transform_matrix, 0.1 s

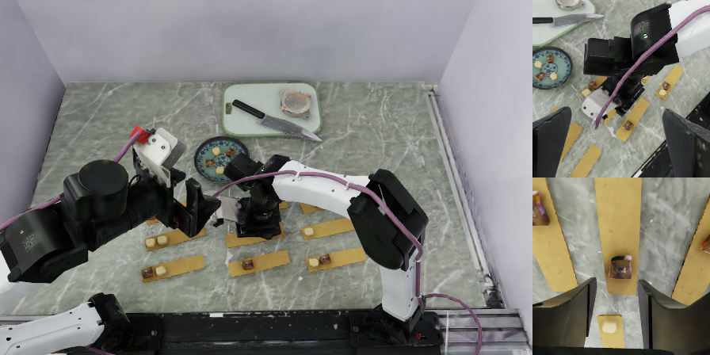R 233 -23 41, -4 21 -98, 99 16 -1, 40. L 167 99 351, 67 -67 -32, -67 -73 14, 88. Camera -179 6 955, 52 -3 -85, -2 -100 3
right matrix: -0.157 0.987 -0.042 0.233 0.964 0.163 0.209 -0.023 0.213 -0.008 -0.977 0.041; gripper: 0.040
left matrix: 0.327 -0.670 0.666 0.167 -0.126 -0.730 -0.672 0.099 0.937 0.135 -0.323 0.351; gripper: 0.088

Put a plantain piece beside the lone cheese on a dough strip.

right matrix: -0.141 0.989 -0.049 0.235 0.962 0.148 0.227 -0.023 0.232 -0.015 -0.973 0.037
left matrix: 0.326 -0.671 0.666 0.167 -0.126 -0.729 -0.672 0.099 0.937 0.135 -0.322 0.351
